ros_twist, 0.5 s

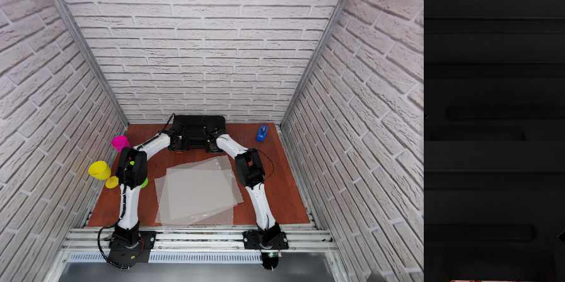R 485 -70 46, 36 4 -93, -3 -100 -5, 55. L 497 143 56, 41 -3 -91, -1 -100 3, 56. Camera -123 -50 891, 63 -1 -78, 0 -100 1

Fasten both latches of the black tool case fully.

right_twist: {linear: {x: -0.057, y: 0.001, z: 0.003}, angular: {x: -0.01, y: -0.66, z: -0.01}}
right_gripper: {position: 0.056}
left_twist: {linear: {x: -0.056, y: 0.005, z: 0.003}, angular: {x: 0.00, y: -0.66, z: 0.02}}
left_gripper: {position: 0.056}
